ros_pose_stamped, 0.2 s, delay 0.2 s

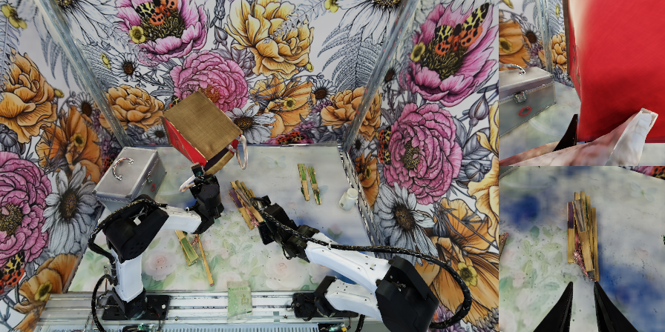R 245 -123 103, 61 28 -74, 42 -91 0, 29. L 423 134 187, 90 44 0, 44 -89 10, 9. Camera -134 -59 878, 65 -1 -76, -1 -100 0
right_pose: {position: {x: 0.2449, y: -0.1230, z: 0.1035}, orientation: {x: -0.912, y: -0.199, z: -0.351, w: 0.077}}
right_gripper: {position: 0.0290}
left_pose: {position: {x: 0.4235, y: 0.1341, z: 0.1874}, orientation: {x: -0.679, y: -0.195, z: -0.696, w: 0.127}}
left_gripper: {position: 0.0094}

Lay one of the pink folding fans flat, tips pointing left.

right_pose: {position: {x: 0.2446, y: -0.1348, z: 0.0933}, orientation: {x: -0.927, y: -0.203, z: -0.309, w: 0.067}}
right_gripper: {position: 0.0286}
left_pose: {position: {x: 0.4232, y: 0.1192, z: 0.2055}, orientation: {x: -0.766, y: -0.289, z: -0.567, w: 0.087}}
left_gripper: {position: 0.0000}
